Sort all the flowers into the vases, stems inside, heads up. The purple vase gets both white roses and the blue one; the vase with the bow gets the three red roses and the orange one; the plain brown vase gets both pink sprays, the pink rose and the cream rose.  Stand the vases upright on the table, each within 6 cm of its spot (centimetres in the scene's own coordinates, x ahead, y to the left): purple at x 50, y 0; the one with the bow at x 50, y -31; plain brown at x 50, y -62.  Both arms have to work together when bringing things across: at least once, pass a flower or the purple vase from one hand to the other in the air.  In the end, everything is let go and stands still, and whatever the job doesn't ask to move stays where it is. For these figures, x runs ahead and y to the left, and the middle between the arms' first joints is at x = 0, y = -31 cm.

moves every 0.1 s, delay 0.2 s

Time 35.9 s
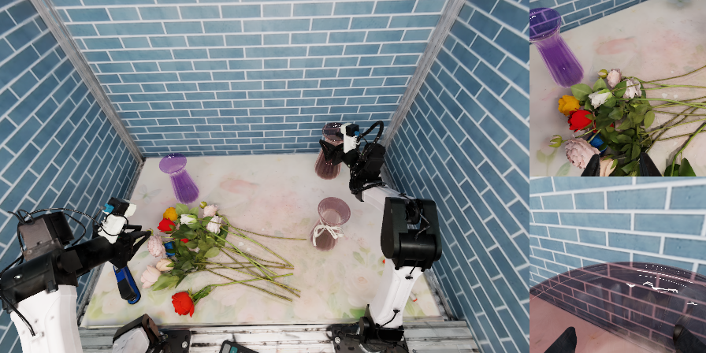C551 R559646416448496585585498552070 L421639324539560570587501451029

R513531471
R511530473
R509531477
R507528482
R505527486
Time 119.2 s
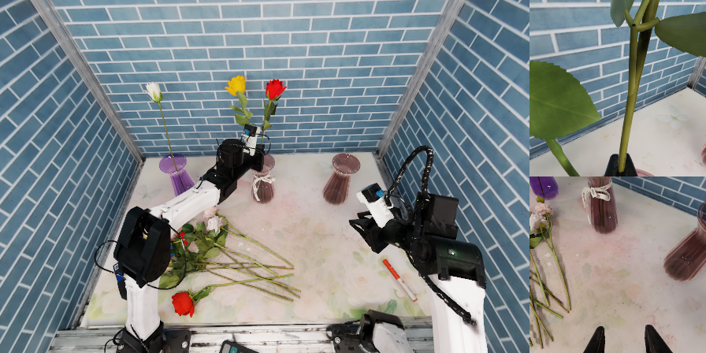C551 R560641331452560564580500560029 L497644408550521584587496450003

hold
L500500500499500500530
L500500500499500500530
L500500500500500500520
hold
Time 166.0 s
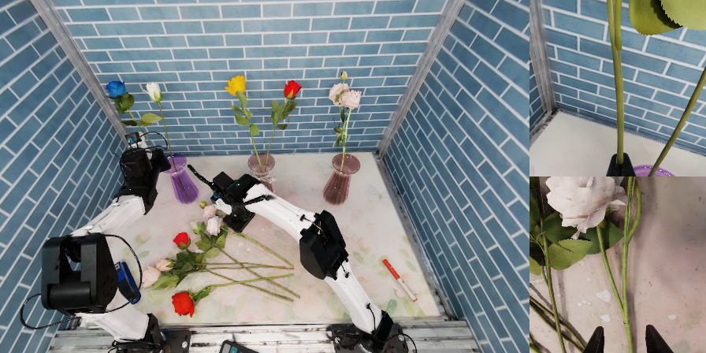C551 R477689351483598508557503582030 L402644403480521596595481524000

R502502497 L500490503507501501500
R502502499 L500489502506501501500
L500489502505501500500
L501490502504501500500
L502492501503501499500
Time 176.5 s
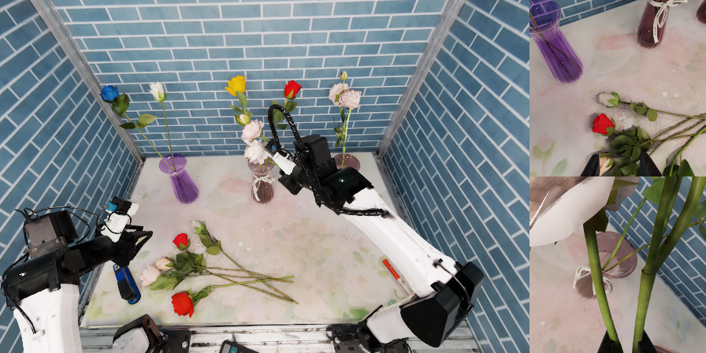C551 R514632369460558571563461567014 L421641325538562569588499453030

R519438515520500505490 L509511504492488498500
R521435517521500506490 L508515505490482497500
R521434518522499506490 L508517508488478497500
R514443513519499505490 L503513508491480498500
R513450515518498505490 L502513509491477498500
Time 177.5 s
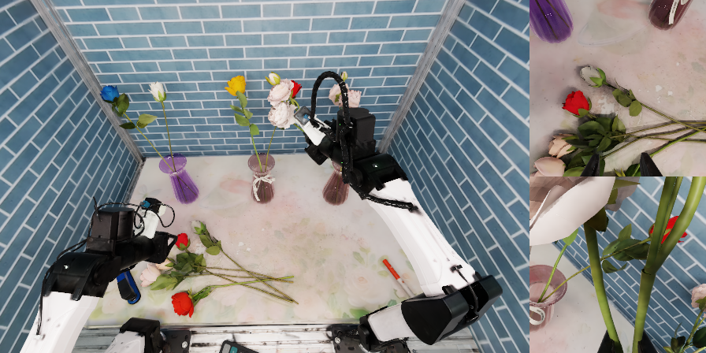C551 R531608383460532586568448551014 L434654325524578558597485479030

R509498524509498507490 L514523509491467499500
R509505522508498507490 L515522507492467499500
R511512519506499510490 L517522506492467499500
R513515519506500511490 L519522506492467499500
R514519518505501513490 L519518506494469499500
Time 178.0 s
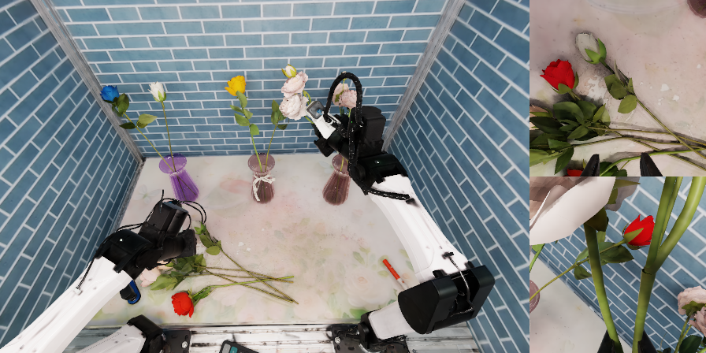C551 R538609392458523588571448547014 L444667327508589545598485512030

R515521517504502514490 L519513506495471499500
R511514514505502513490 L514507505497476499500
R513514513504502513490 L514508503497478500500
R515514512504503513490 L515510501496478501500
R517515512504503512490 L515511500495480502500
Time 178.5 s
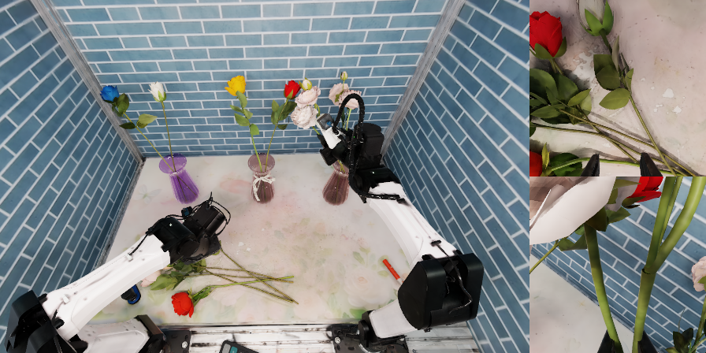C551 R544624396459522589579459546014 L453677327497594534590487542030

R518520513502503513490 L515514498494480502500
R519522513501503513490 L514514496493480503500
R517518512501503512490 L513513495493481503500
R516517511501503512490 L513512495493483503500
R514514510502503511490 L510511493493484502500
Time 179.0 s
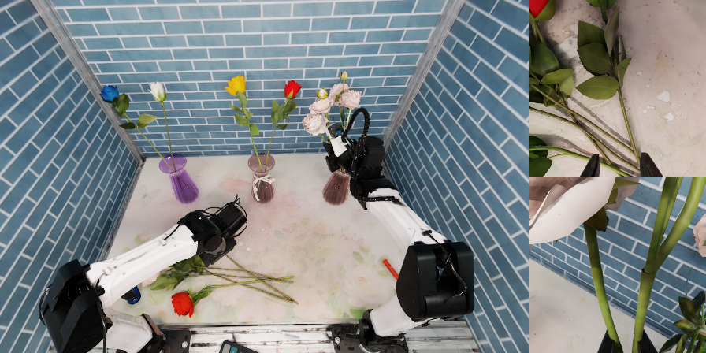C551 R552637400462521590586471543014 L462684328491596526578491562030

R512512509502502510490 L509509492494486502500
R511510509502502509490 L507507491494489502500
R508505508502501507490 L504505491494491503500
R507503507503501506490 L502503492494493503500
R505502506503500505490 L500502492495495503500
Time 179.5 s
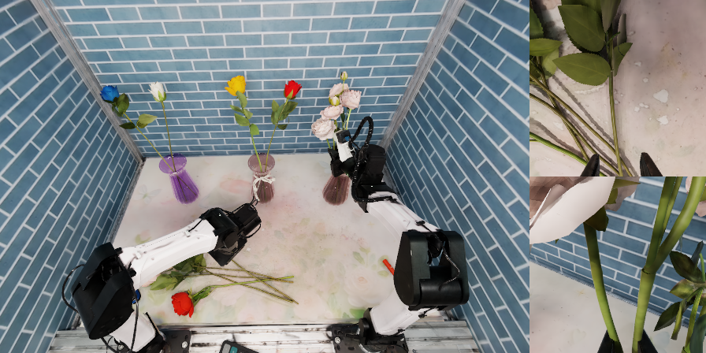C551 R557645402464521591590481540014 L468689328489597520567493573030

R504503505503500505490 L498502491495496504500
R503504505502500505490 L498502491495497504500
R503504505502500504490 L498502492495497504500
R504503505502500504490 L498502492495497504500
R503502505502500504490 L497500492495498504500
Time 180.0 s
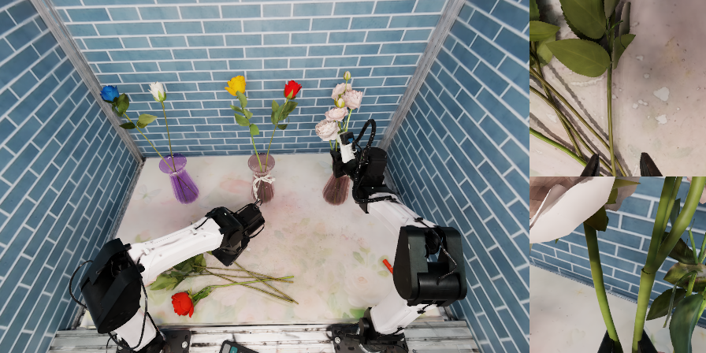C551 R560649403465521591592486538014 L470691328488598517562494578030

R501501504502500503490 L496500492496498504500
R500499504502499502490 L495499492496499505500
R499498503503499502490 L495499492496500505500
R499498503503499502490 L494499492496500505500
R499498503503499502490 L494499492496500505500
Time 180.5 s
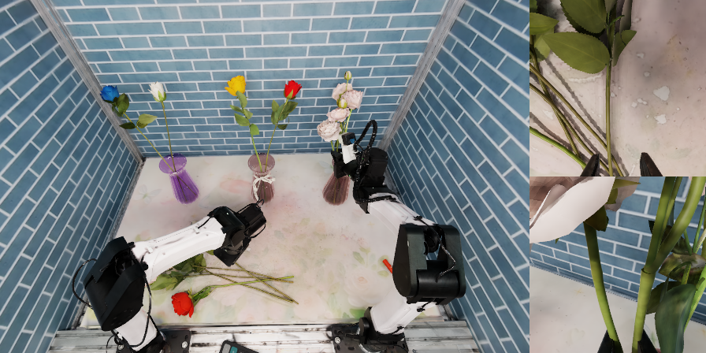C551 R561650404466521592592488537014 L471692328488598516560494580030

R499499503 L494499493497500504500
R499499502 L495499494498500503500
L496500496
L498500498
L499500500
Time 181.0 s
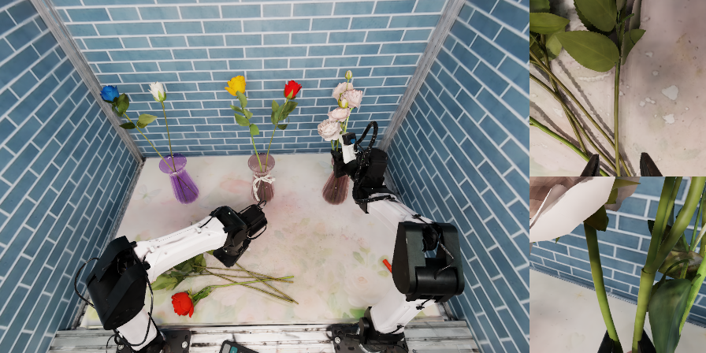C551 R561650405465518592592489538014 L470691326485598513560499580030

hold
hold
R500499500500500499530 L498505502
R500499500500500499530 L497510504
R500500500500501499523 L494522506
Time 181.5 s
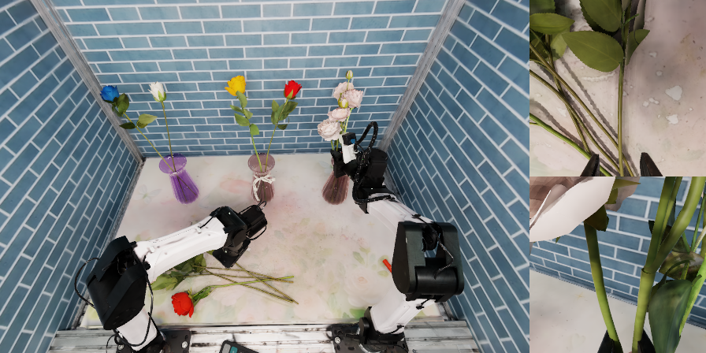C551 R561650405464518592592489538016 L470691325485598512560499580030

L491534508
R504500492 L490541508
R507499485 L491540510
R509497471498500499500 L495531510
R512487460 L498522509502502499500
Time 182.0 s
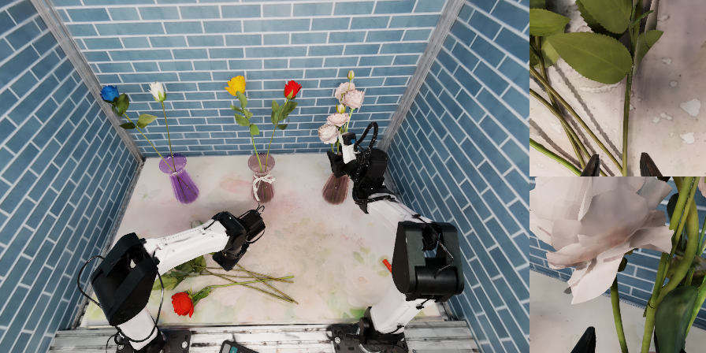C551 R561650405464517592592489538042 L468699325484598511560501580030

R512484456499499499500 L499516509502502499500
R506484454497497498500 L498513507
R500489453493495497500 L495512504
R497495451490494497500 L494511503
R495500449487494497490 L493509502
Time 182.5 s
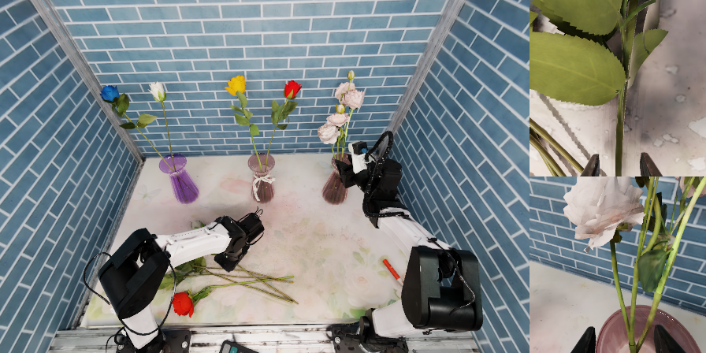C551 R566647391465519592592489538042 L468707327485598512560499580030

R493505448484493497490 L494508503
R492508447482493497494 L493507502
R493512460485494498500 L493507502
R493511460485495498494 L493506501
R493508457485494497494 L493506501
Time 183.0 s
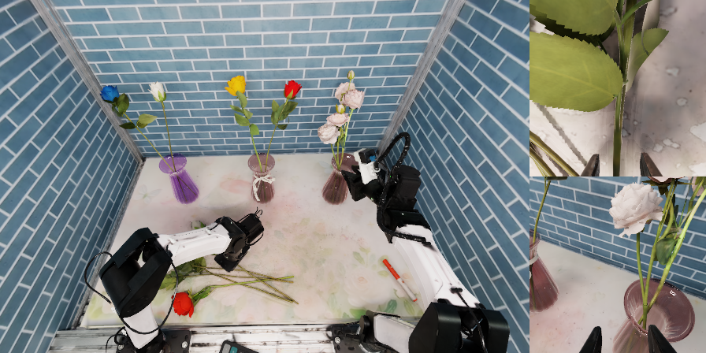C551 R565642374460529587589489545033 L468708328485598513560499580030

R493503449485494497500 L494505501
R494497459490495498500 L497503502
R492496458490494498500 L499501501
R491499455488493498500
R491499448486493498500
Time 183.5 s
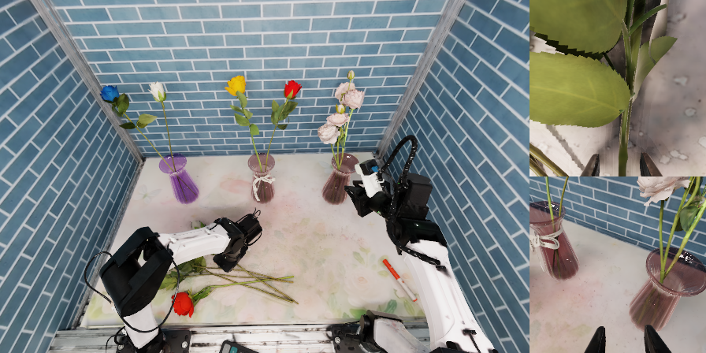C551 R564643360457541580586492550028 L467710328485598512561500579030

R492497457489494498500
R490498455488494498500
R490502452487493499500
R490502448486493499500
R490500451488494499500 L500500500500500500470
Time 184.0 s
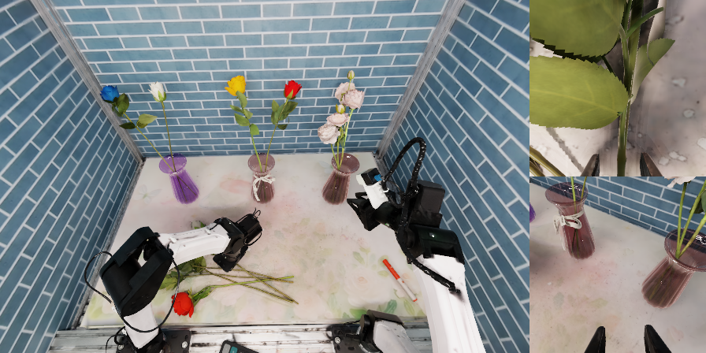C551 R562642348455549574583494555028 L466710328484598513561499579030

R489500456489494500500 L500500500500500500470
R491502467490495501500 L500500499500500500488
R493503477492496501500
R493502484494497502500
R494501487496498502500
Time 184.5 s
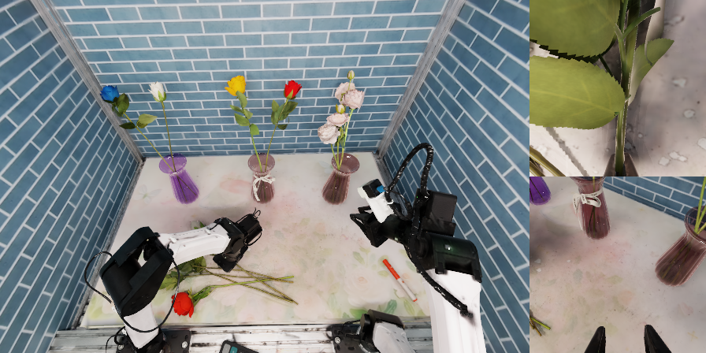C551 R561641335454559566581497559028 L466710328484598513561499579003

R494500489497498502500 L500494500
R494499490497498502500 L500488500
R495498491498498501500 L498473499502500503497
R496498493 L497459498505500506497
R498499496 L499458501506500504497
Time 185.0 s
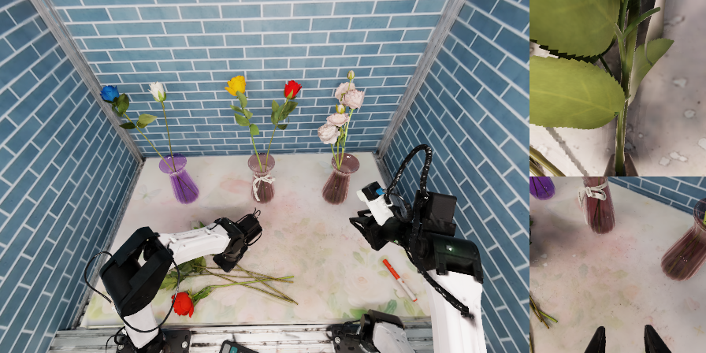C551 R561642333453560564580500560028 L466710328484598513561500579003

R499500498 L500454500508500505497
L497458498508499506497
L496461498508498507497
L497463498508498506497
L497466500507498505497
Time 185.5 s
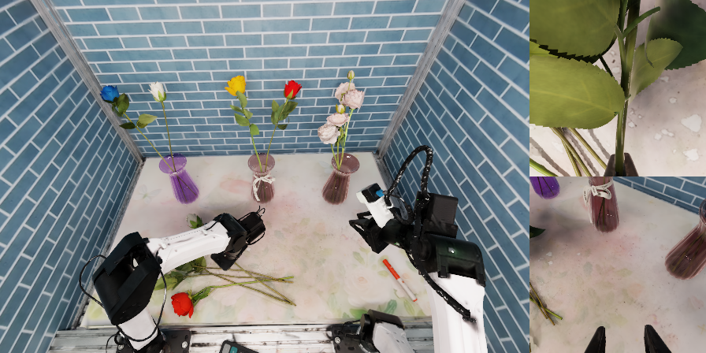C551 R560641331451561563579501561028 L465699327477596516562502578003

L497469500507498504497
L497472500506498503497
L498474500506498502497
L499475501506498501497
L500475501506499500497
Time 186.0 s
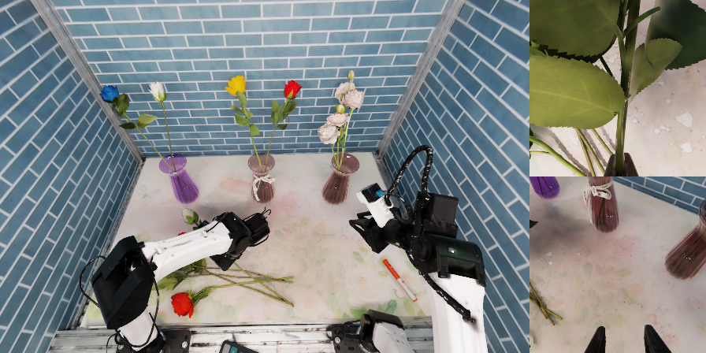C551 R560641331451561563579501561028 L464692326469593521562503578003

L500474501506499500497
L501477501505499500497
L501480502505499499497
L501483501504499499497
L501485501504499498497
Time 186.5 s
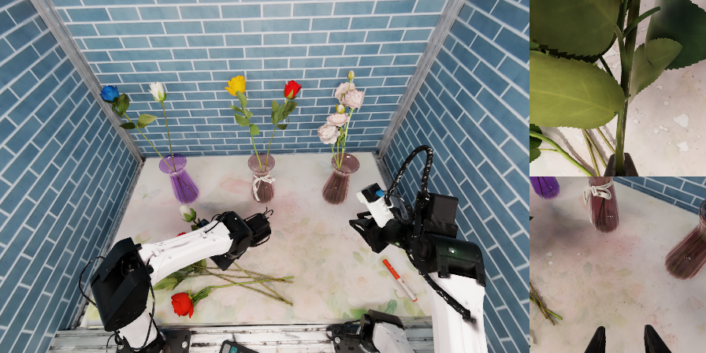C551 R560641331451561563579501561028 L463688326465591523562503579003

L502485501504499498497
L503486501504499498497
L503487502503500498497
L501491502
L500497501
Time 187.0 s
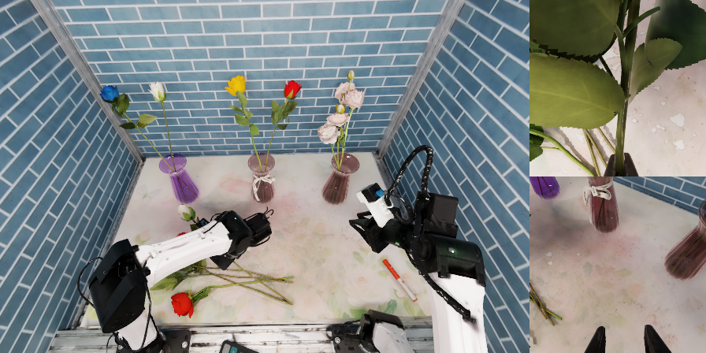C551 R560641331451561563579501561028 L464686326465590525561501579003

hold
hold
hold
L494493507503501501497
L488485513505502502497
L481475520508504503497
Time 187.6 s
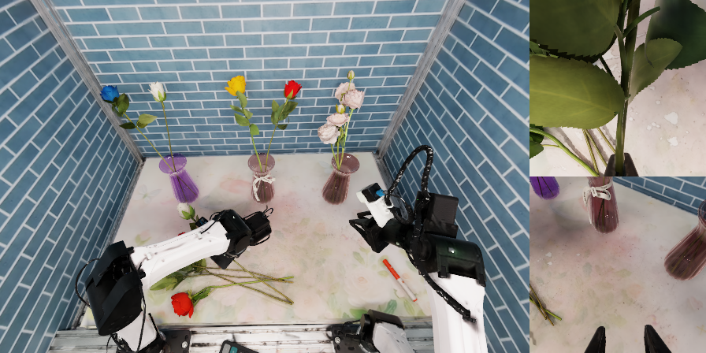C551 R560641331451561563579500561028 L464684326466590527561500579003

L476468525510505504497
L473465528511506505497
L481474521508506504497
L481475521508507505497
L481474522509507506497
